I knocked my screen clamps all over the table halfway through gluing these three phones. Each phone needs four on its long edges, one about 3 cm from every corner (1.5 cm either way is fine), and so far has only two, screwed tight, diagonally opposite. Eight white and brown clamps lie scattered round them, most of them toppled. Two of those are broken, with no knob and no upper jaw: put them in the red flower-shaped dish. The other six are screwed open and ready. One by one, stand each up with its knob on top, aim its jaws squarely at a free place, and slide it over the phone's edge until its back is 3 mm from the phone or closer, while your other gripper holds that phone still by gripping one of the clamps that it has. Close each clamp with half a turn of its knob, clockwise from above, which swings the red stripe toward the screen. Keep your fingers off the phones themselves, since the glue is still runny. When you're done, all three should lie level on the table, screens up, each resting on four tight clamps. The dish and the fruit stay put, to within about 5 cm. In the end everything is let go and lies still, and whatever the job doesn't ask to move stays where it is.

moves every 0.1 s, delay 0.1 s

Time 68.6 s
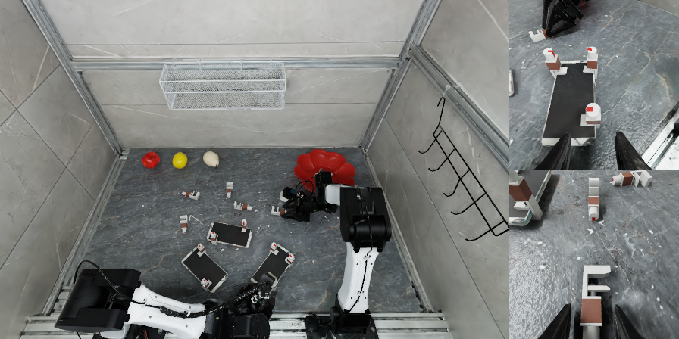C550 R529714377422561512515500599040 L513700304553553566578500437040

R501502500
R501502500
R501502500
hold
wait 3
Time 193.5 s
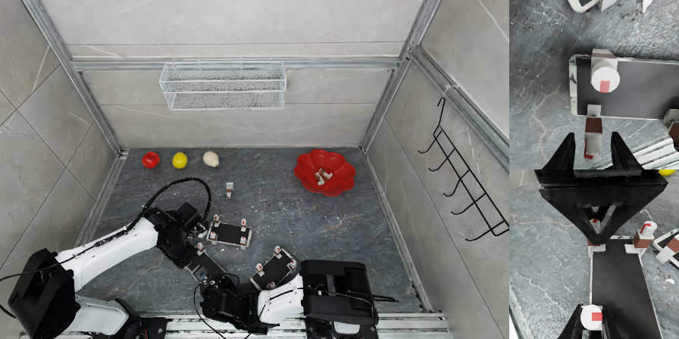C550 R462705310435550557566499575018 L446702326500600502589501454032

R501502500 L501498499498417497500
R501502500 L501498499498416496500
R501502500 L500498499498416496500
L501498498498416496500
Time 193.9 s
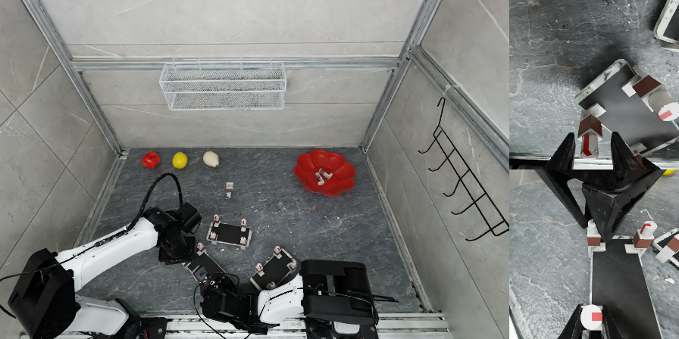C550 R462705310436551557566499575018 L446702326501600502596498529032

L500498499499438498500
L500498499499460498500
L500498499499479499500
L500498498499488500500
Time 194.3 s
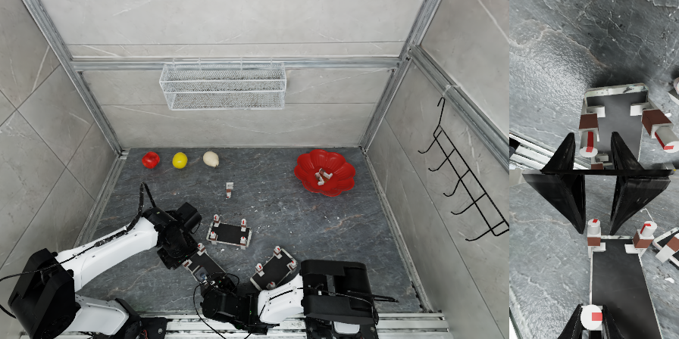C550 R462705310436551557566498575018 L446702326502600502571497570032

L500498498499493500500
L500498498500495500500
L499498498
L499498498
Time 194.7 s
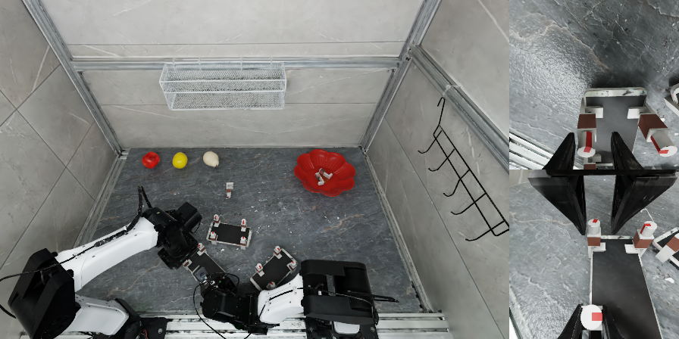C550 R462705310436551557566498575018 L446702326502600502566497575032

L499498499
L499498499
hold
hold
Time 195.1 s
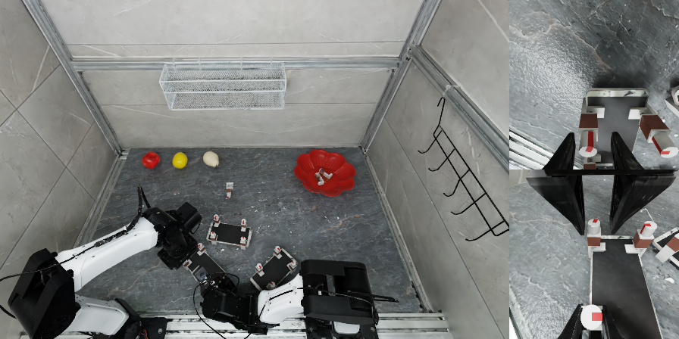C550 R462705310436551557566498575018 L446702326502600502566497575032

hold
hold
hold
hold
L500500501500501500469
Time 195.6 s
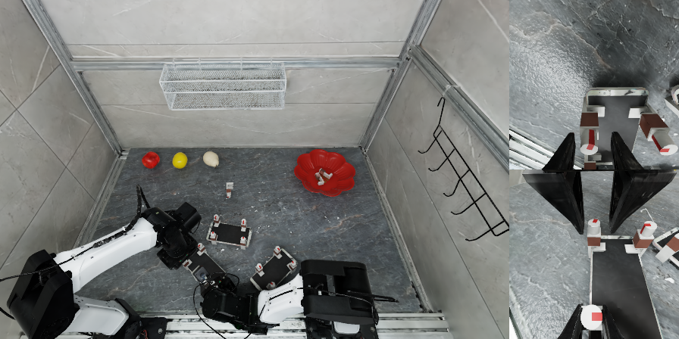C550 R462705310436551557566498575018 L446701326502600502566497575032

L500500500500501500469
L501500501500501500487
L501500501500501500488
L501500501500501500488
L501501501500500500488
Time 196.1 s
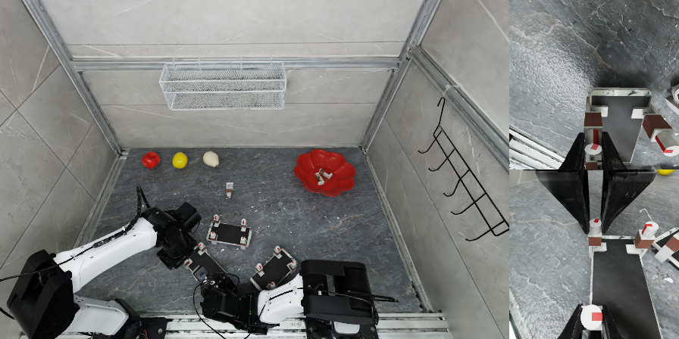C550 R462705310436551558566498575018 L446701326501600502566497575014

L499501499499513501490
L497501497499525502490
L497501498499541502490
L498501498500551503490
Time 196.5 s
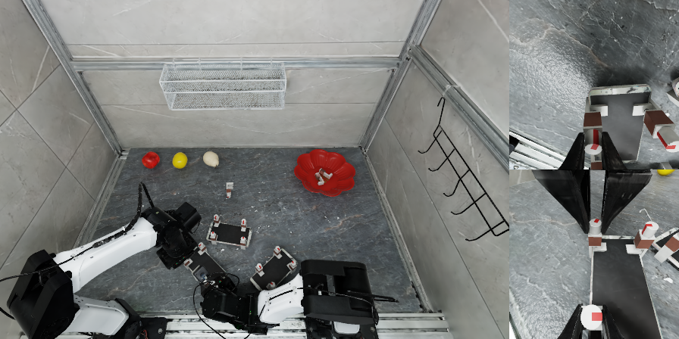C550 R462705310436551558566498575018 L446701326501600502579498562014

L499501498500558503490
L499501498500562503490
L499501499500564502490
L499501499500565502490
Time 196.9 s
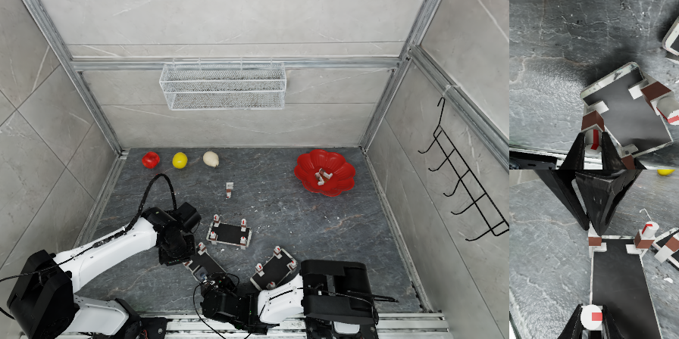C550 R462705310436551558566498575018 L446701326501600502599499510014

L500501499500556502490
L501501500500548501490
L501501500500531501490
L500501500500519500490
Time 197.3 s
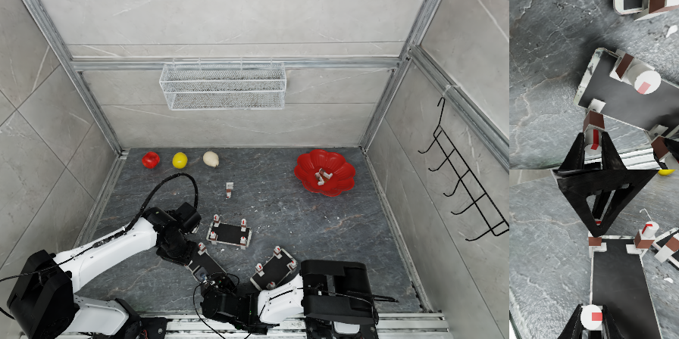C550 R462705310436551558566498575018 L446701326501600502593500462014

L500501499499509500490
L500501499499505500490
L501501499499503500490
hold
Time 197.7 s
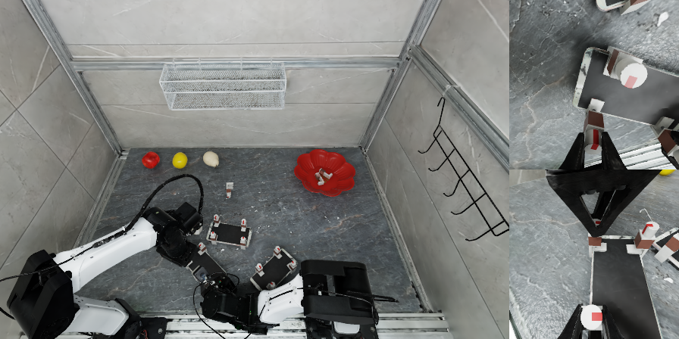C550 R462705310436551558566498575018 L446701326501600502590500456014

hold
hold
R501505500500500498490 L500504499498500501490
R502510500500500497490 L499506498497500502490
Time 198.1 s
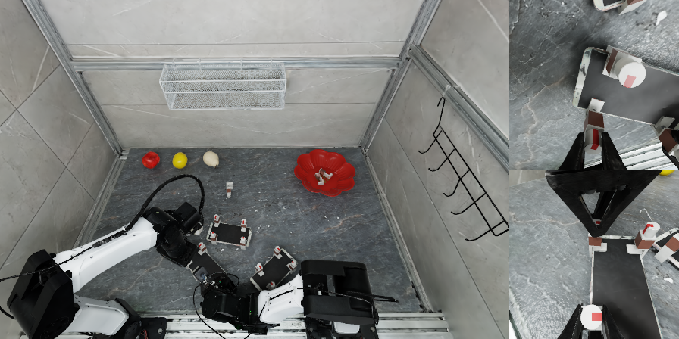C550 R462705310436551558566498575017 L446701326501600502589500455014

R502510500500500497490 L499506498
R502509500 L498504498
R501503500 L498502498
R501500500500500499490 L498502498
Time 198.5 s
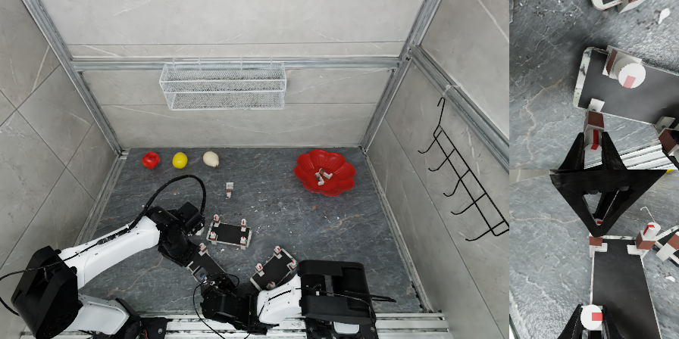C550 R462706310436551557566498575018 L446702326500600500589500454014

R500499501500500499523 L499500498500499501528
R500498501501500499523 L498499499500498501528
R505494500501501499520 L498489497501498500522
R515494498501501496500 L497480496501498498500
R530495495501502490500 L498474493495493497500
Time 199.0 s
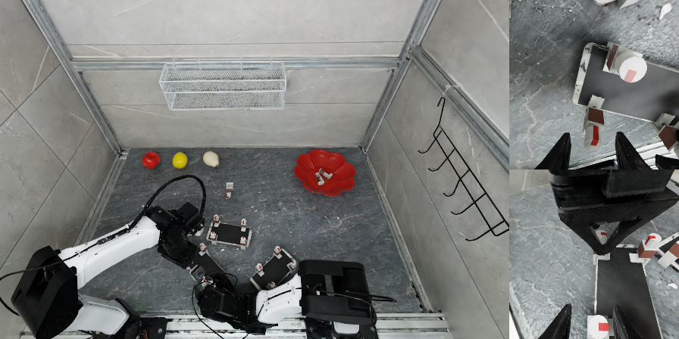C550 R460702310434548558566500575040 L446701325499600499589500454040

R543497493500503484500 L498472490488488497500
R543487517498511484500 L499481492477472496500
R539480542496519485500 L498492493467457495500
R531493571494527486500 L498501495463448495500
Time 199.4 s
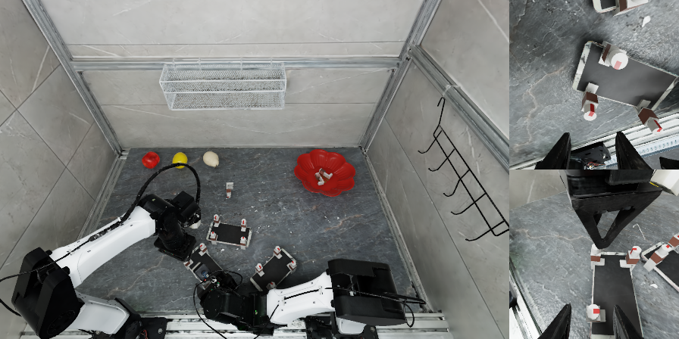C550 R465690312437549561569499572040 L446693327506599486595490472040

R527509588493532487500 L499502496463445495500
R532528589491534484500 L501500497465445495500
R535541583489533481500 L502498499465445496500
R534537578487532483500 L501499499467449498500
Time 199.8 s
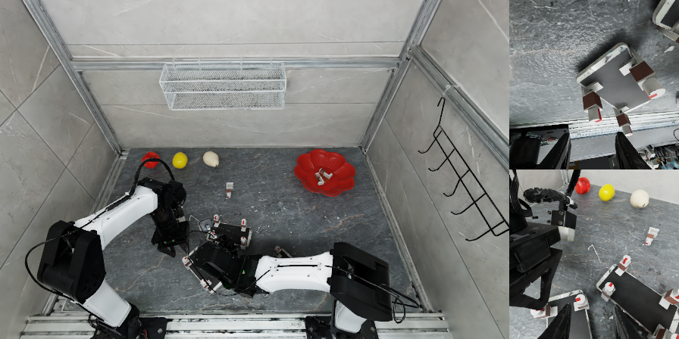C550 R467686343462553576590501544040 L444696329526589463595485528040

R532526577488532487500 L500499500469452499500
R527521578489528493500 L498501495475464502500
R525523577489525495500 L496502491481475505500
R520525578492516499500 L499503491487485504500
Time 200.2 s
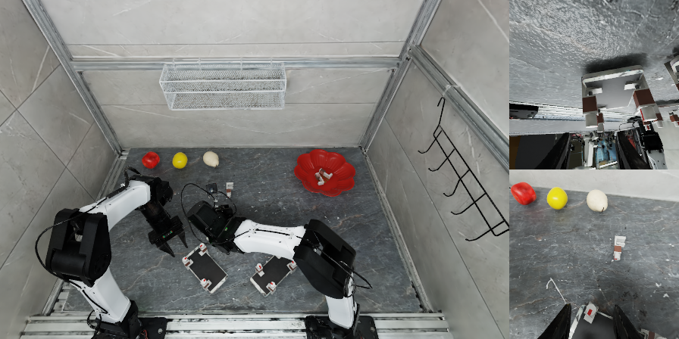C550 R469685372485556581599504516040 L442697332541581458577494563040

R512525579495508502500 L500504492491490503500
R510544561496502499500 L500505492493493502500
R506559546497499496500 L500505492493494501500
R506561521494498492500 L500504492493495501500
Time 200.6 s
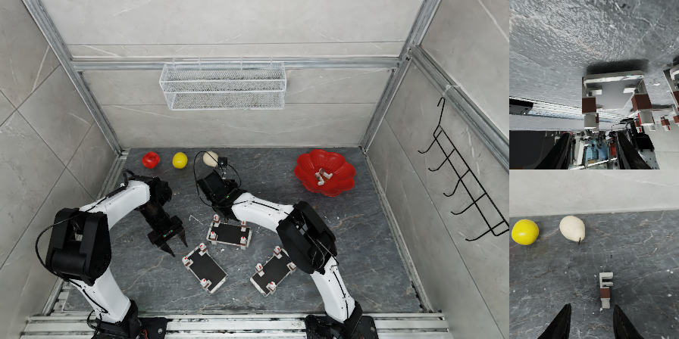C550 R474689398491554584599510505040 L443697332541581458575496566040

R504554504492497490500 L500503492493495501500
R506538495492497492500 L499503491493495501500
R509527493493498493500 L499502491493495501500
R509524494494499494500 L499502492494496501500
